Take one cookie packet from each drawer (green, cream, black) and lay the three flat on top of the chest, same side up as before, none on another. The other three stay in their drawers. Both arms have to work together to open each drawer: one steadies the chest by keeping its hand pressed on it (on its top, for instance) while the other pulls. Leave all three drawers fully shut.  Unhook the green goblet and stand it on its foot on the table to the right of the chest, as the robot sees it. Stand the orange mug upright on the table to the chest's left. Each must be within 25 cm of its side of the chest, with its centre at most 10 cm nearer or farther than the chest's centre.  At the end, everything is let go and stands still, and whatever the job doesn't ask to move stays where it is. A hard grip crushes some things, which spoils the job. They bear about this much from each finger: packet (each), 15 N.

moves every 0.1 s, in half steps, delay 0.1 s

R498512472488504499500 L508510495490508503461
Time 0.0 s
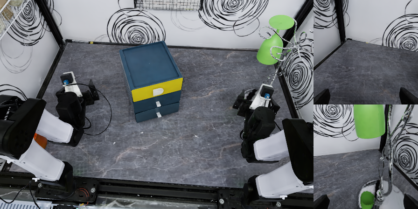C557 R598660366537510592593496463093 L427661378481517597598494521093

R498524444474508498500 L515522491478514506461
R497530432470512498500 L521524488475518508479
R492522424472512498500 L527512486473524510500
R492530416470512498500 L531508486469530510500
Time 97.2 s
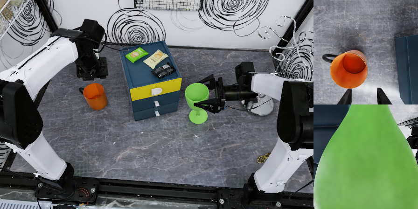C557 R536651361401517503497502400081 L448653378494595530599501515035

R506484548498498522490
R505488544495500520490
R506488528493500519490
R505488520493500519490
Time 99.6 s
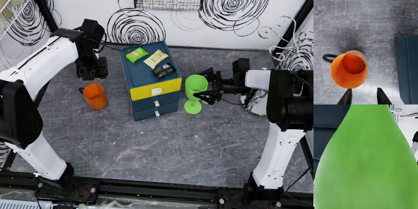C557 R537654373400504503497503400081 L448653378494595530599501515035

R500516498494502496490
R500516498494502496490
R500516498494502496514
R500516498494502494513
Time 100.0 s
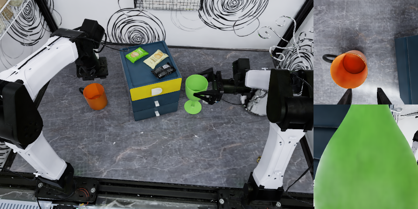C557 R537654373400504503497503400082 L448653378494595530599501515035

R500512496494500496510
R498488498
R498474498501496508500
R498472498501496508500
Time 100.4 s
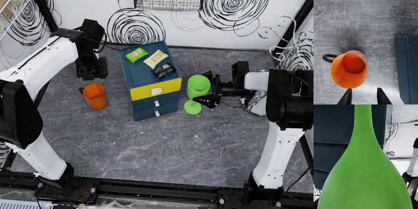C557 R537660373401510505495499400092 L448653378494595530599501515035

R526464504505506508500
R555460510505514508500
R557466508502516506500
R564452497504518506500
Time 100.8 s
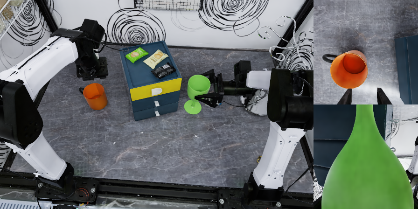C557 R543658375401509510490498401092 L448653378494595530599501515035

R557438482506516506500
R534426465506510506500
R513422457506506504500
R496434442504500504500
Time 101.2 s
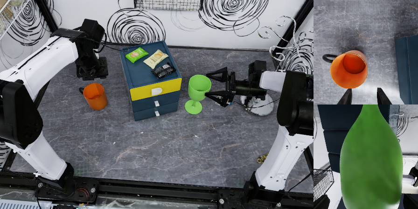C557 R549652373402508517483499401092 L448653378494595530599501515035

R491448434
R492464442
R494474448
R497480454
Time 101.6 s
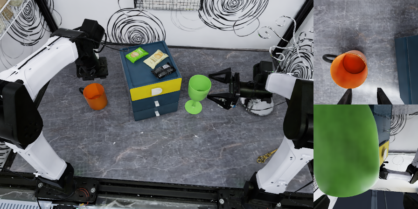C557 R549646366402508517483499402092 L448653378494595530599501515035

R499482454504502504500
R499482460504502504500
R499480464506502504500
R500480472506502504500
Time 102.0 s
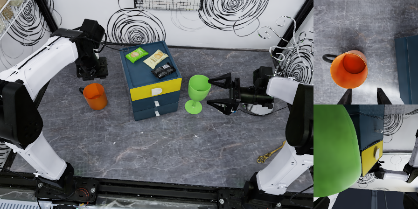C557 R548645360402509517483498401093 L448653378494595530599501515035

R502482476506502504500
R502482478506502504500
R503482480506502504500
R503482484504502504500
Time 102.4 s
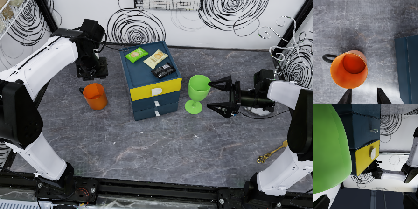C557 R547645356402509517483499402093 L448653378494595530599501515035

R503484490504502504500
R504484494504502504500
R504484494504502504500
R504484494504502504500
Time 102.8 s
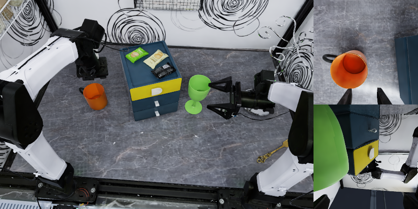C557 R547645356402509517483499402093 L448653378494595530599501515035

R504484494504502504500
R504486496504500504500
R502492498
hold
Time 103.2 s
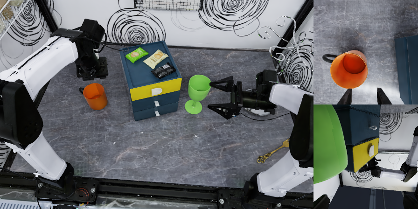C557 R547643355402507518482500402093 L448653378494595530599501515035

hold
hold
R502500504
R500500506
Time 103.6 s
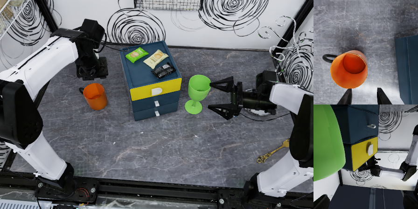C557 R547643354402507518482500402093 L448653378494595530599501515035

R500504504
hold
hold
hold
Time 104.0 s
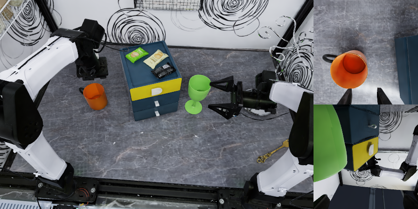C557 R548643355402506518482500402093 L448653378494595530599501515035

hold
hold
hold
hold
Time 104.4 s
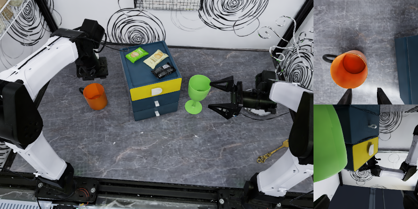C557 R548643355402506518482500402093 L448653378494595530599501515035

hold
hold
hold
hold
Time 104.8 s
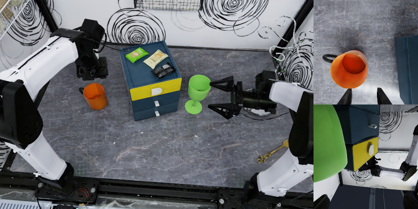C557 R548643355402506518482500402093 L448653378494595530599501515035

hold
hold
hold
hold
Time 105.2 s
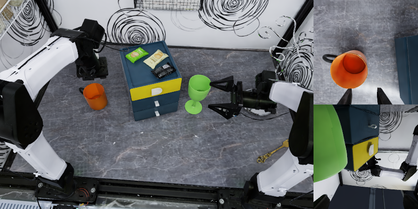C557 R548643355402506518482500402093 L448653378494595530599501515035

done
